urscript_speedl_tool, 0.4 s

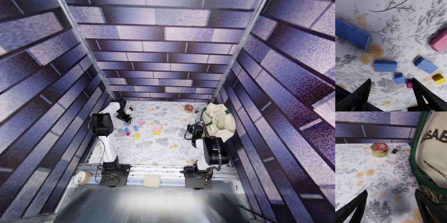R 270 815 489, 19 43 88, 98 -7 -18, 94. L -389 831 541, 0 100 -3, 89 -1 -46, 84. Camera 894, 1 78 63, 100 -2 0

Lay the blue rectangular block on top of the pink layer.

speedl(in_tool([0.000, 0.000, 0.000, 0.00, 0.00, 0.00]), a=5) # right
rq_move(0) # right
speedl(in_tool([-0.004, -0.014, 0.021, 0.00, 0.01, 0.06]), a=5) # left
rq_move(27) # left
